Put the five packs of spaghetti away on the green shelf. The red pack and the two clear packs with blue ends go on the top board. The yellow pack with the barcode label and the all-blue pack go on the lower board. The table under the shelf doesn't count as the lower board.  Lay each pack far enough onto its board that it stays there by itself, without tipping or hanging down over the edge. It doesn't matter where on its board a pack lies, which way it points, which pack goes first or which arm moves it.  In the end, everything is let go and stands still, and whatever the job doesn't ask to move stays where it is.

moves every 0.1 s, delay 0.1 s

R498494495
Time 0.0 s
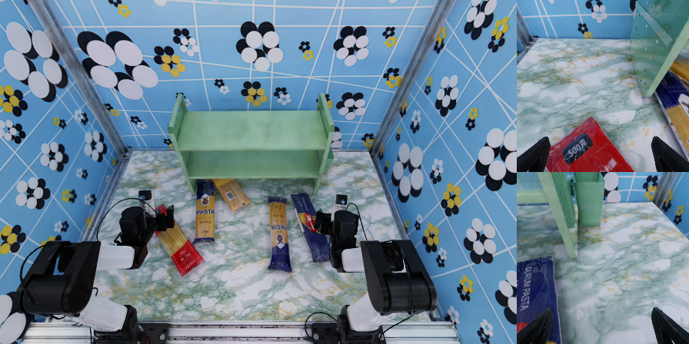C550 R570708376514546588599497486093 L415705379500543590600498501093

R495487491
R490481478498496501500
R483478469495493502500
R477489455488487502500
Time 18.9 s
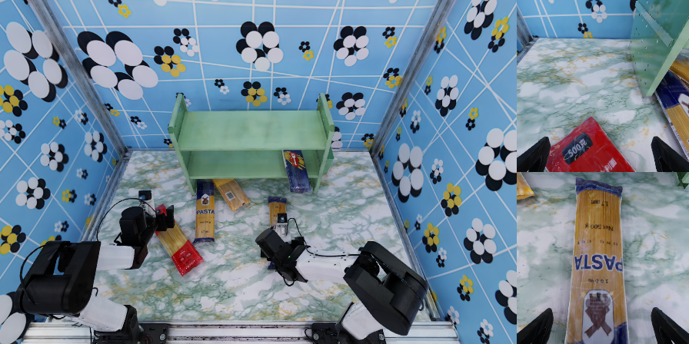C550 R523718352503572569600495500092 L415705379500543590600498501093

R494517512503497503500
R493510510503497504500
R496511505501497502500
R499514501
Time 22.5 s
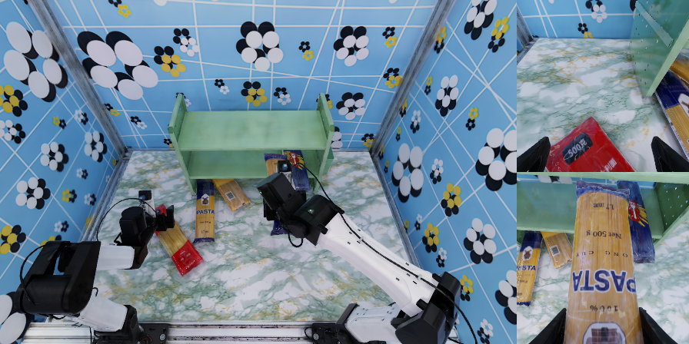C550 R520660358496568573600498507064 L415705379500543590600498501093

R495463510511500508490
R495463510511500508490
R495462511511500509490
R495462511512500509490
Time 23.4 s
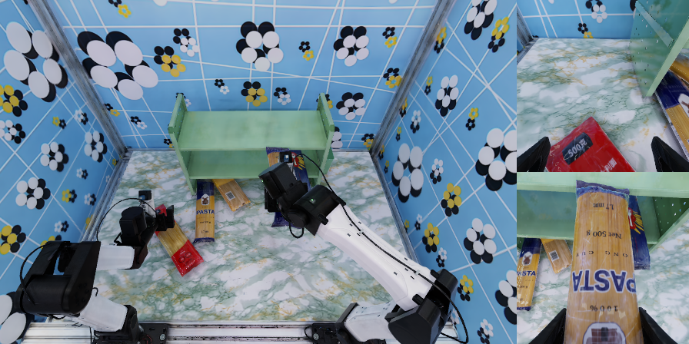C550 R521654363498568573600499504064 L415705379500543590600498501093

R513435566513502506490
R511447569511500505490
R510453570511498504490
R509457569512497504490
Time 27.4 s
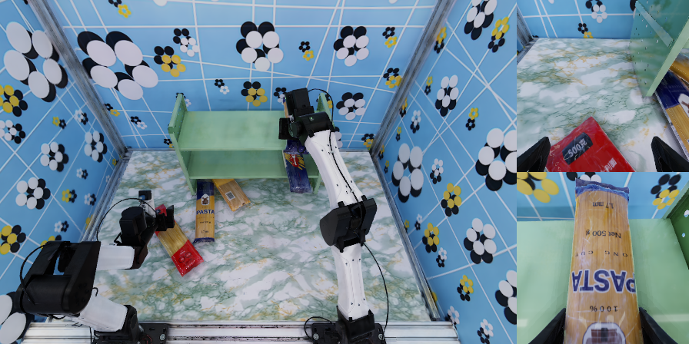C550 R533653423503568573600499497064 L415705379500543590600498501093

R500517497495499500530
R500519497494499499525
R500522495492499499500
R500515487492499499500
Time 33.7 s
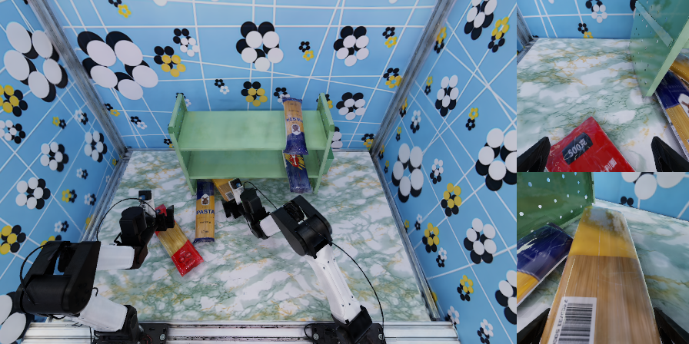C550 R477723404448538577583500556092 L415705379500543590600498501093

R504524495496501496460
R504525493494500496460
R505525493494501496460
R505525493494501496460
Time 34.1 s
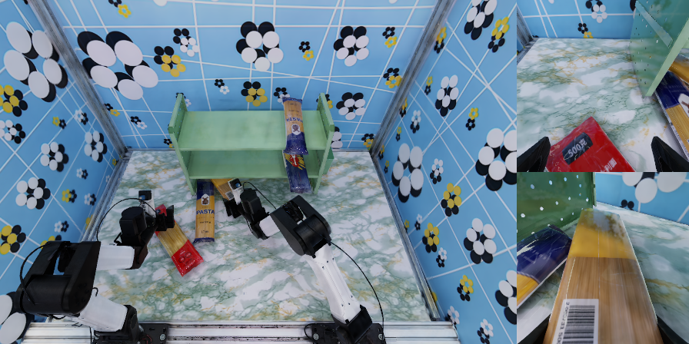C550 R476722404448537577583499556076 L415705379500543590600498501093

R505525493494501496460
R505525493494501496490
R505525493494501496490
R503506496498501499490
R501487499501501502490
R500468502506501506490
R498449505511502509490
R505434500514504512490
R512419496517506514490
R525417483517510515490
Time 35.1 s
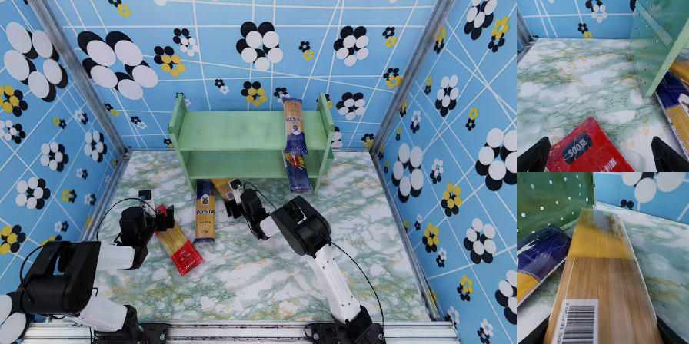C550 R478722402449538577583499556076 L415705379500543590600498501093

R533417477519514517490
R534420465519514517490
R531422458518513517490
R518423449517508517490
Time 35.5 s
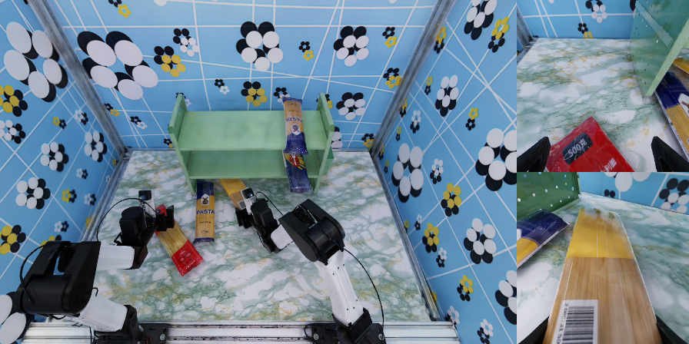C550 R491721390457541581588498547076 L415705379500543590600498501093

R507424444517503518490
R497422442517499519490
R492421443516498520490
R490410447517498521490
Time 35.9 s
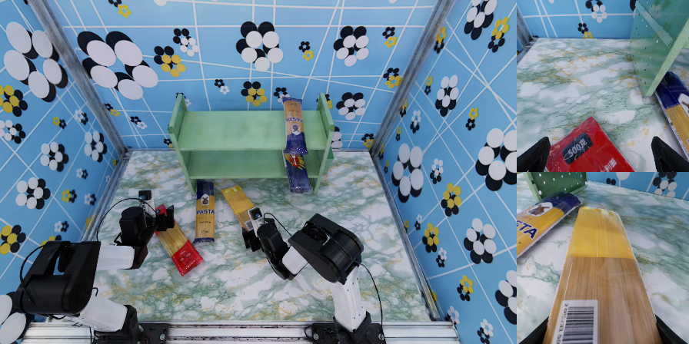C550 R497719367458544579588498548075 L415705379500543590600498501093

R489402451517499522490
R492396471517502522490
R497397487516505521490
R502413507514509518490
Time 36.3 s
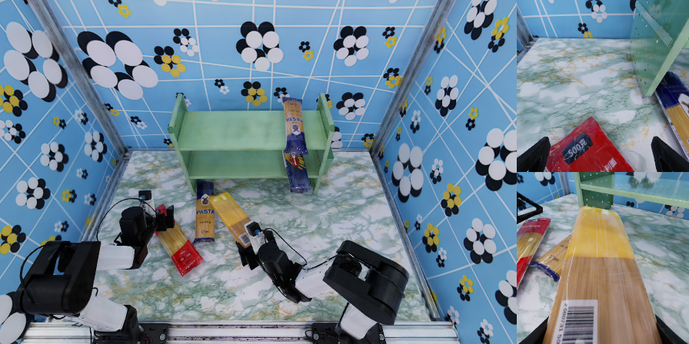C550 R493701349447535577583501556075 L415705379500543590600498501093

R505426519512511515490
R501441519510510514490
R499446515510507514490
R499447511511506516490
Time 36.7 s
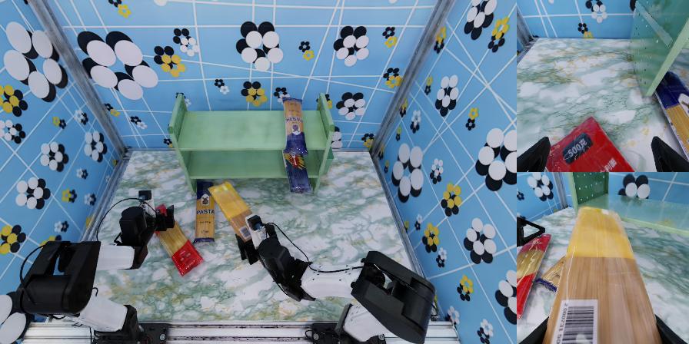C550 R495693350451533580585500552075 L415705379500543590600498501093

R498444510512505517490
R497441511513505519490
R496440511513505519490
R496439511514505519490
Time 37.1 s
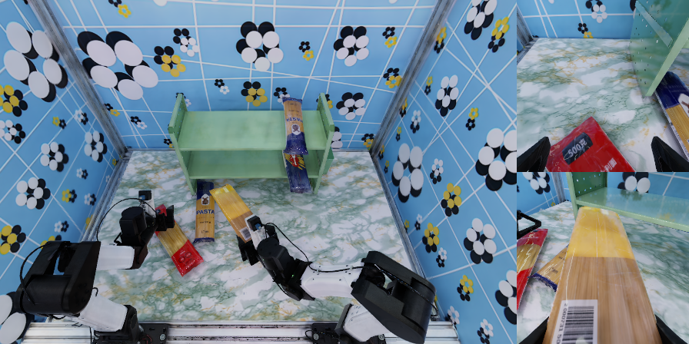C550 R495695350452536580585499552075 L415705379500543590600498501093

R496439511514505520490
R496439511514505520490
R496439511514505520490
R497431519514507520490
R499424527514510520490
R500415544514514520490
R502410555515517519490
R504416567514518518490
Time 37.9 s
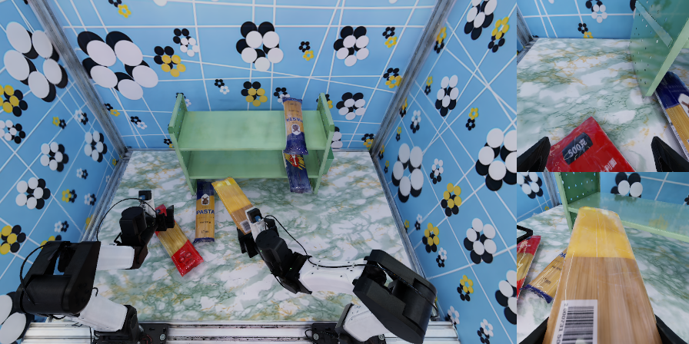C550 R495689357456535583588499547075 L415705379500543590600498501093

R505428572513518515490
R506445573511517512490
R506453571510516511490
R505454568511515511490
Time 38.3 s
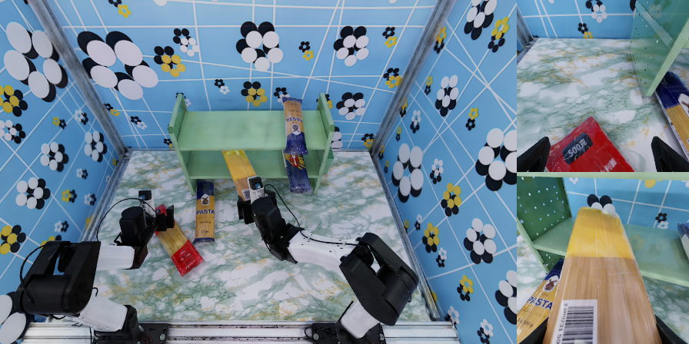C550 R497681379470532590595501532075 L415705379500543590600498501093

R504451568512515512490
R502451561514513513490
R502452554516512513490
R501455541516510513490
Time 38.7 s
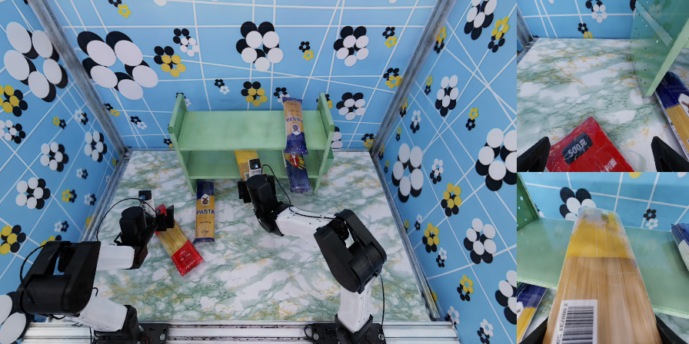C550 R498685400482536591598500520075 L415705379500543590600498501093

R500457533516508512490
R499450523517507512490
R499442517518506513490
R499435513519505514490
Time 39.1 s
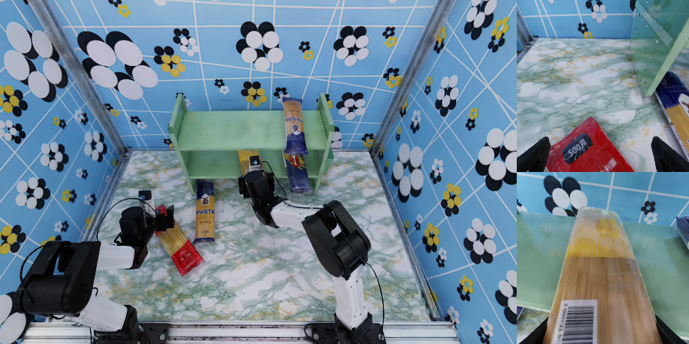C550 R498691405485538591599498517075 L415705379500543590600498501093

R499436513519505513490
R499436513519505513490
R499436512519505513490
R499436513519505513490
R499436513519505513490
R499461510513504509490
R499485507507503506490
R500498504503503503519
R501511501499502500519
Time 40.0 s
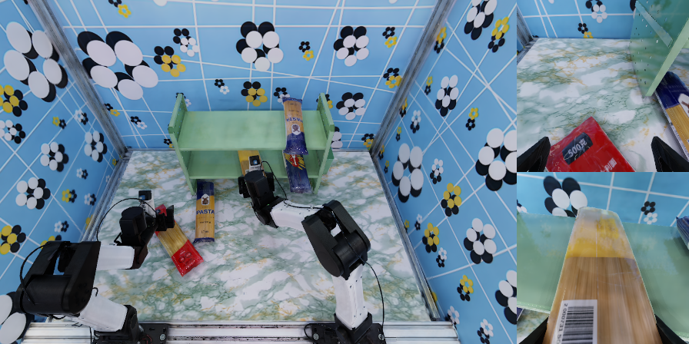C550 R498691405485538591599499517076 L415705379500543590600498501093

R501512500498502500517
R502513499
R504506491497501499500 L506494500
R505500483497501499500 L511488499
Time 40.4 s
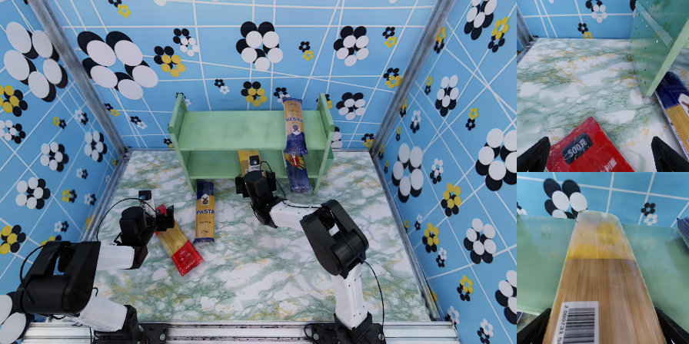C550 R498691406485537592599499516092 L415705379500543590600498501093

R508487468 L526483498497499500500
R512475453 L538478498496497500500
R522469437495500499500 L551486497491494500500
R528466429494500499500 L555499494486490501500
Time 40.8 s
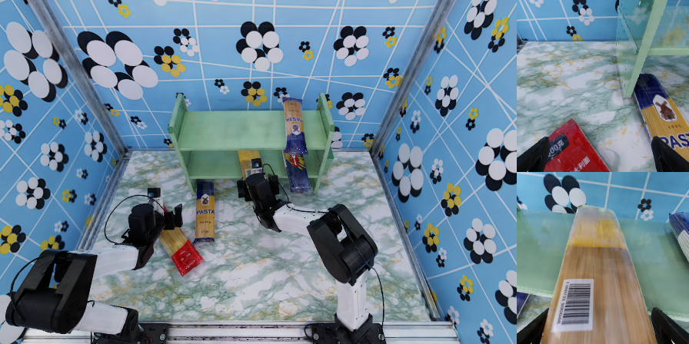C550 R500688398485540591599498517092 L426700378503544590600497498093

R543482428490500498500 L552512490482487502500
R552499430486501497500 L545520489480484503500
R561520437482500495500 L530528490481484504500
R565532442480498494500 L521530492483484504500
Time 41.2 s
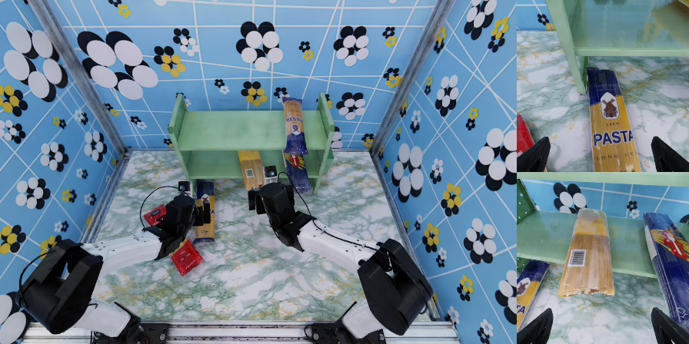C550 R512678378483544588598500519092 L449699378502555583600496500093

R571537450479498494500 L506529496488487504500
R570537453479497494500 L498526500492490504500
R559532457481495494500 L492517500496493503500
R549529459482493495500 L493508500498495503500
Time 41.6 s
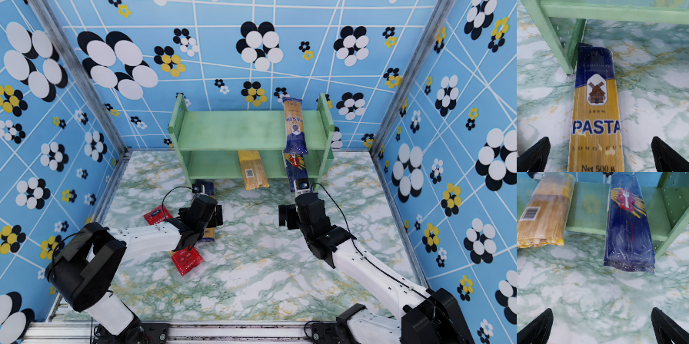C550 R536683366487557581599500515092 L455707377494565576600498510093

R535525463483492495500 L495501501500496502500
R526523467485492496500 L495500501500497503500
R512520473488493497500 L495500501500497503500
R503517480491494498500 L495501501500497503500
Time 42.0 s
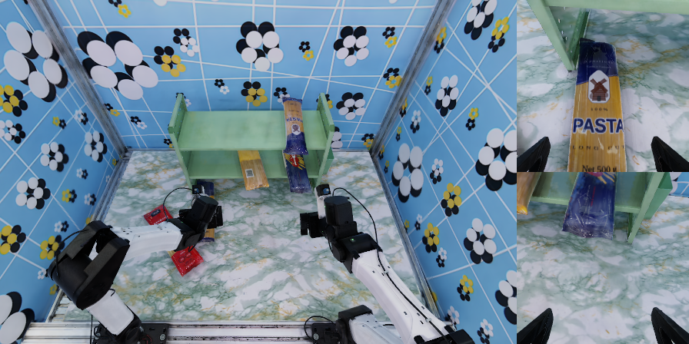C550 R549686360488567573599500517092 L454708377493565575599498511093

R498514484494495499500 L496501501500497503500
R499511488495497499500 L496501501499497503500
R500510489496498499500 L496501501499497503500
R501509490497499499500 L496501501499498503500
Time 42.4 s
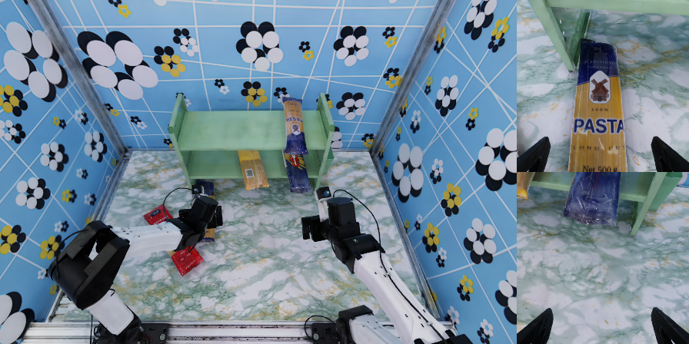C550 R549687357485570570598500521092 L454708377493565575599498512093

R501508491497499499500 L496501501499498503500
R501508491 L496501500499498503500
R501508491 L496502500499498503500
R501508492 L496502500499498503500
R501507492 L496501500499498503500
R501507492 L496502500499498503500
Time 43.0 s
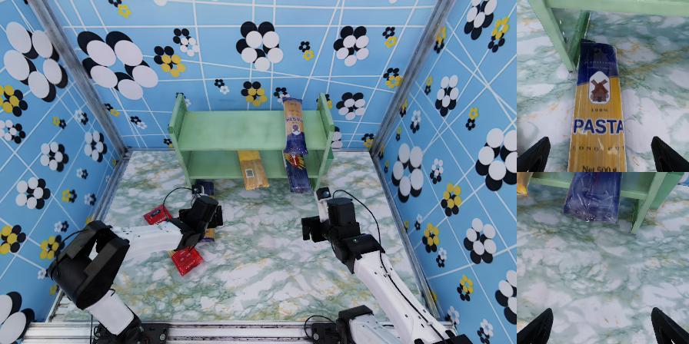C550 R549688357485570570598500521092 L454708377493565576599498512093

R501507493 L496502500499498503500
R501506493 L496501500499498503500
R501506493 L496502500499498503500
R501506493 L496501500499498503500
R501506493 L496502500499498503500
R500506494 L496502500499498503500
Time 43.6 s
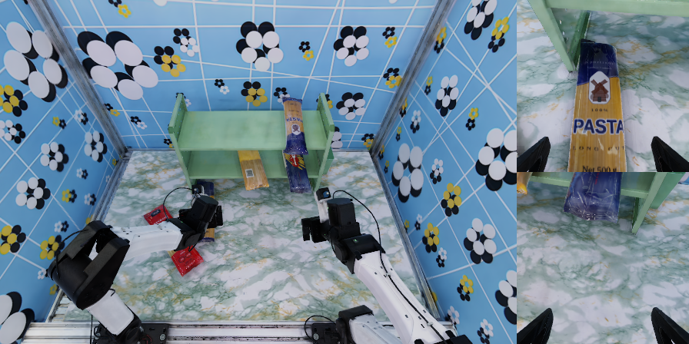C550 R549688357485571569598500521092 L454708377493565576599498512093

R500506494 L496501500499498503500
R500506496 L496501500499498503500
R500504497 L496501500499498503500
R500504497 L496501500499498503500
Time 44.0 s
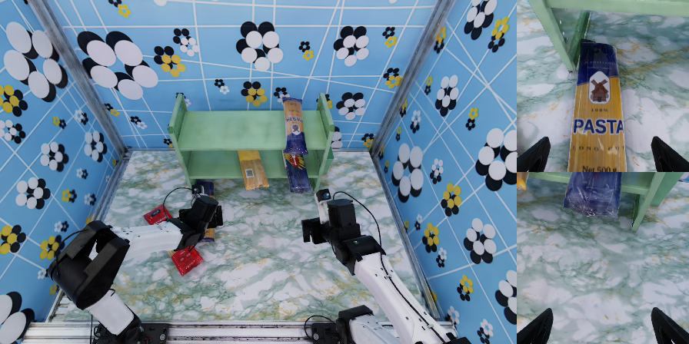C550 R549689356485571569598499521092 L454708377493565576599498512093

R500503498 L496501500499498503500
R500503498 L496501501499498503500
R500503498 L497501501
R500503498 L498502500
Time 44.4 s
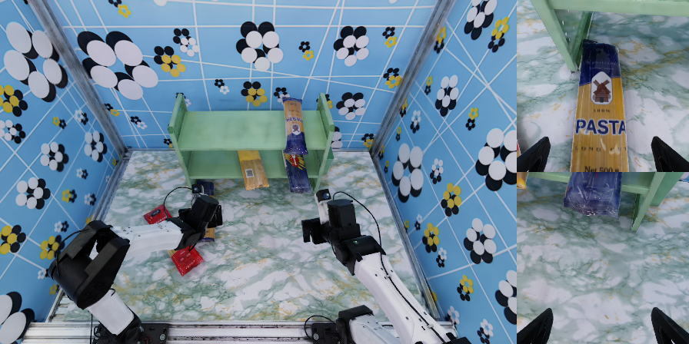C550 R549689356485571569598499521092 L453708378491565575599499513093

R500503498 L498502499
R500503498 L499502499
R500503498
hold
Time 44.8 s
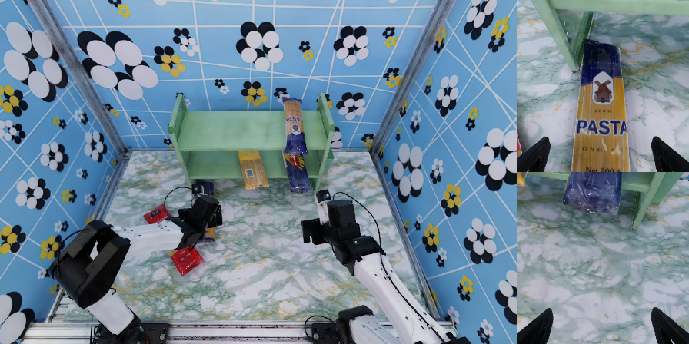C550 R549689355485572568598499522092 L453708378490565575599500513093

hold
hold
hold
hold
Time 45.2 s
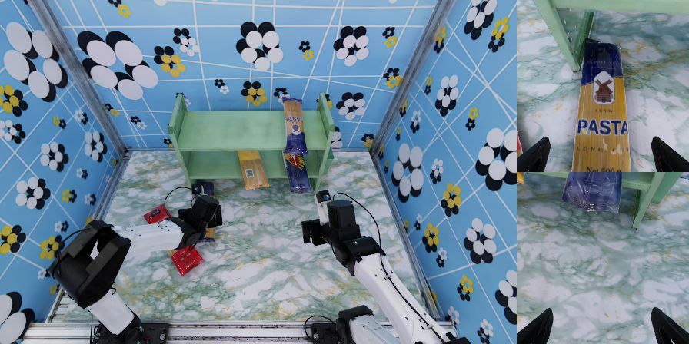C550 R550690355485572568598499522092 L453709378489566575599501514093

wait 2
L501506500
L502512501500501499500
L502521504
L501527507
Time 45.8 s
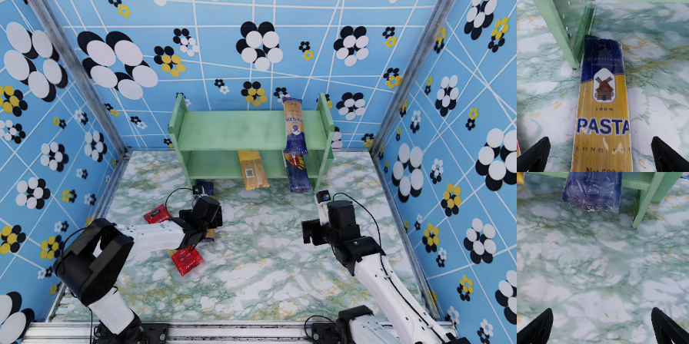C550 R550690355485572568598499522092 L453711378489566574599501514093

L499528507
L498527506
L499521504
L498517504
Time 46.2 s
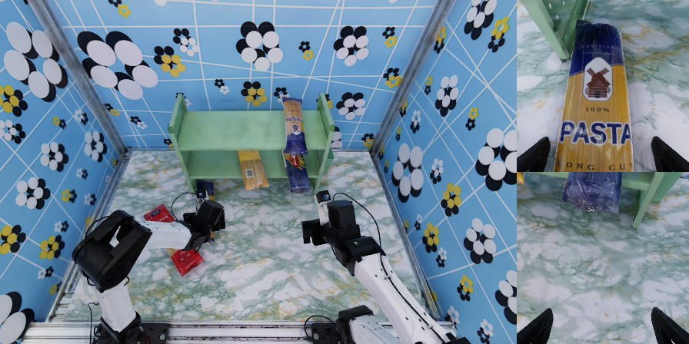C550 R550690355485572568598499522092 L454719380489566574599502514093

L497515503
L496514501
L496514500
L496515500
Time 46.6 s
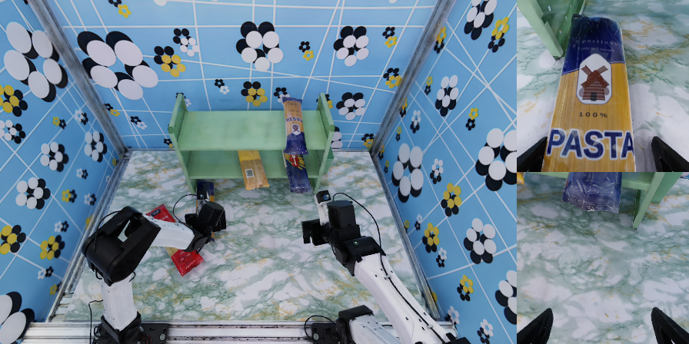C550 R550690355485572568598499522092 L454723381489565575599500514093

L496513499500502499460
L496513498499502500460
L499515494497504500460
L497517491495503501460
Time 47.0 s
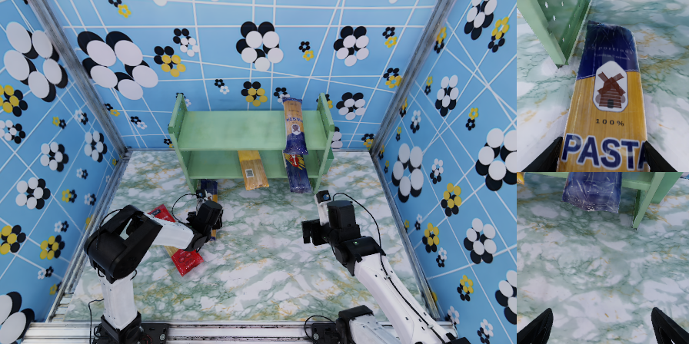C550 R550690355485572568598499522092 L454722384489562578599498515067

L496518491495502501460
L496518490495502501460
L495518490495502501460
L495518490494502502490
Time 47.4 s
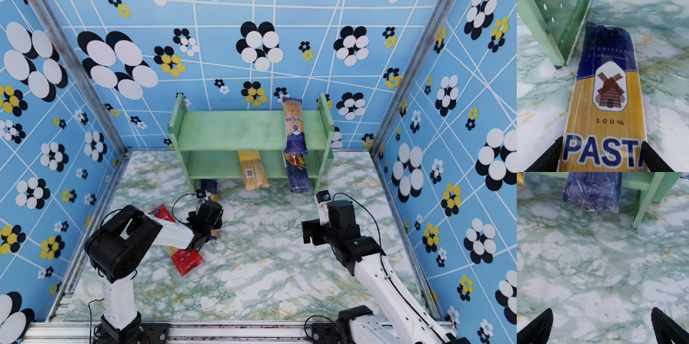C550 R550690355485572568598499522092 L454722384489562578599498515065

L496507492497502501490
L498495495500501500490
L499483498502500498490
L500471501505500497490
L502460495505500497490
L506450489506500496460
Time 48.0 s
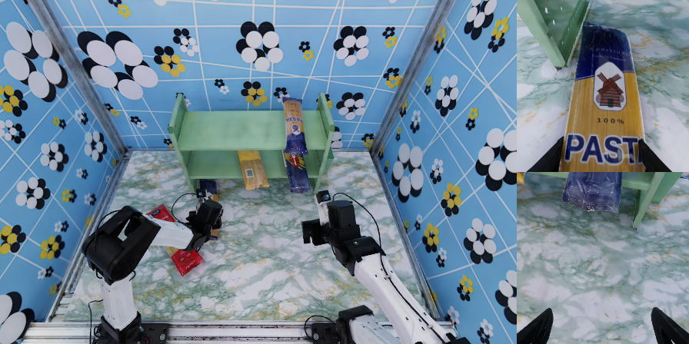C550 R550690355485572568598499522092 L454720383489562577599499515061

L513446474506502495460
L518445463507503494460
L519443453506504494460
L516443449506503495460
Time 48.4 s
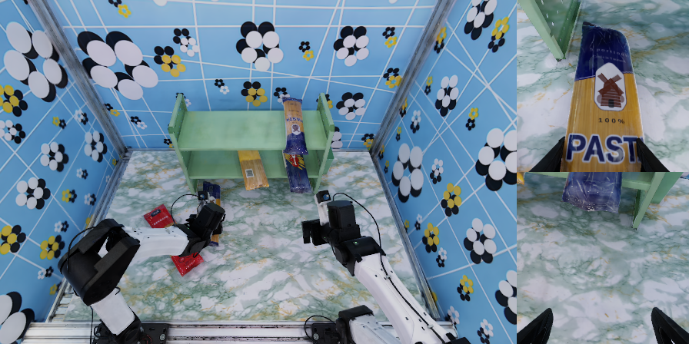C550 R550690355485572568598499522092 L459712372495566575600499508059

L510434455507501496490
L504427461508499496490
L497418475510496497490
L496406487512495496490
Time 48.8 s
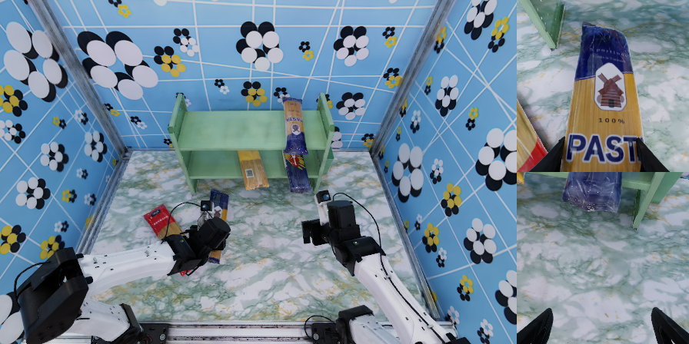C550 R550690355485572568598499522092 L466698354503567574600498498059

L496397501514495495490
L495395508515495495490
L492403514514496496490
L490412518513497497490
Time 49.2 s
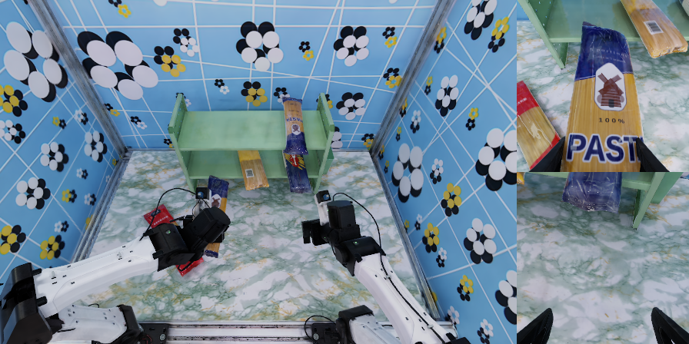C550 R550690355485572568598499522092 L468674352504564577600496498059

L490426520511497497490
L490436522510497497490
L492454518509497497490
L496469513508499497490
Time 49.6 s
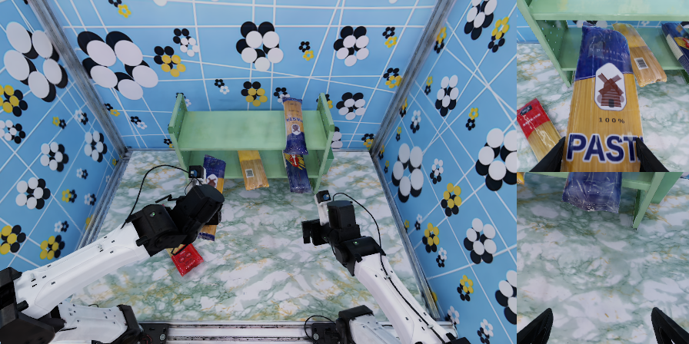C550 R550690355485572568598499522092 L467656356504560580600496498059

L498476508507499497490
L499476508508499495490
L500474509509499494490
L500471509509499492490
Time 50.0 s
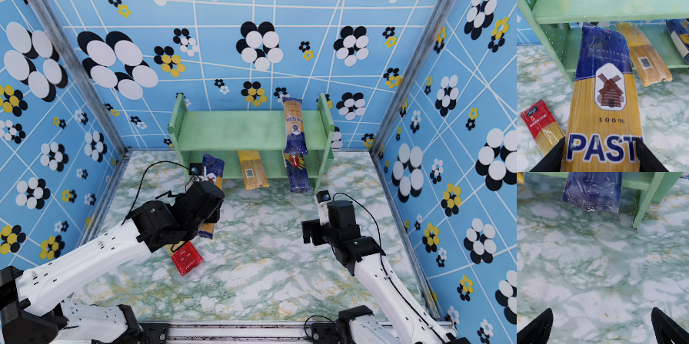C550 R550690355485572568598499522092 L466657357502561579600500498059

L500471509509498492490
L501471509509498492490
L501461516511499491490
L502451524513499491490
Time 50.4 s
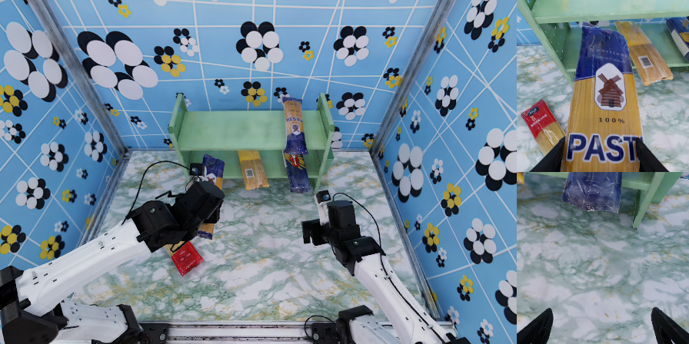C550 R550690355485572568598499522092 L466657357502562579600501497059

L503438541515500490490
L504428555516502489490
L504430570515503490490
L506433578515504491490
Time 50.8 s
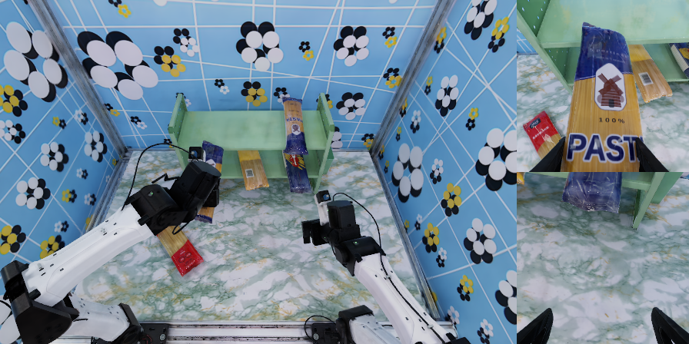C550 R550690355485572568598499522092 L465649367501560580600500498059

L508442582514505492490
L509449582514507492490
L508454580514507492490
L506456578515507493490
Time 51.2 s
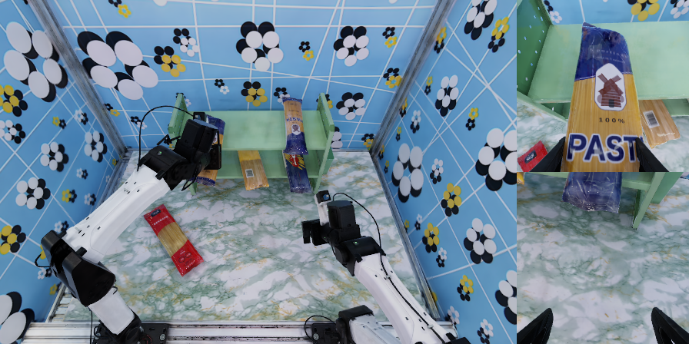C550 R550690355485572568598499522092 L465645396502561579600500498059

L505460570515507493490
L505463561515506493490
L504466546515506493490
L504466535516505493490
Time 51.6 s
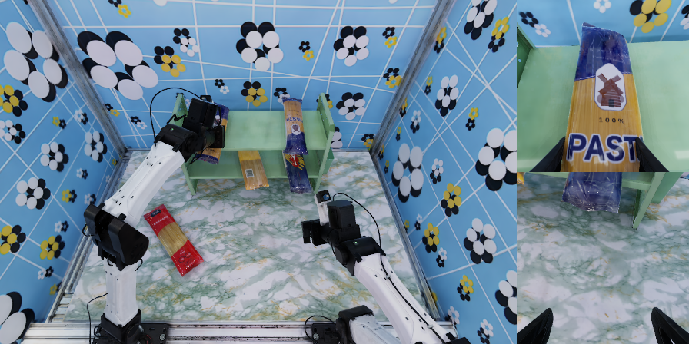C550 R550690355485572568598499522092 L466649415504561579600499495059

L504459522516504493490
L504456516516503493490
L503456515516503493490
L502456512516502493490
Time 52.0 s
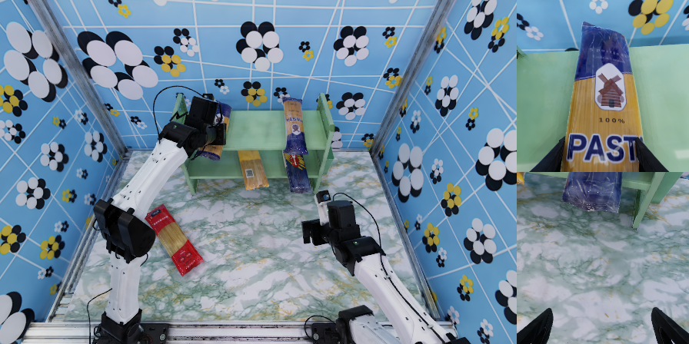C550 R550690355485572568598499522092 L466651419506561579600499493059

L502456512516502493490
L501456512516502493490
L502456512516502493490
L502456512515502493490
L501456512515502493490
L501456512516502493490
L501456512515502493490
L501456511515502493490
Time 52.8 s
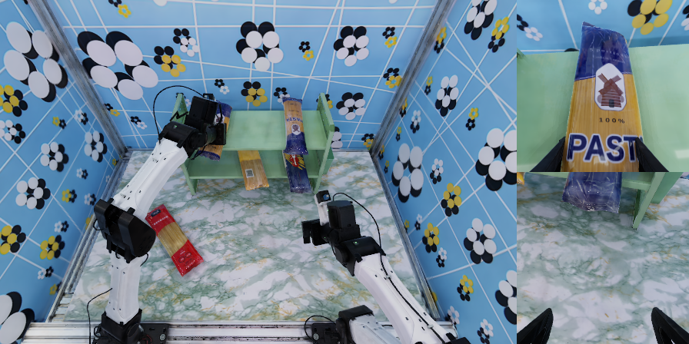C550 R550690355485572568598499522092 L466651419506561579600499493059

L501456511515502493490
L501456511515502493490
L501456511515502493490
L501456511515502493490
L501457511515501493490
L502458510515500493490
L503460509515500494490
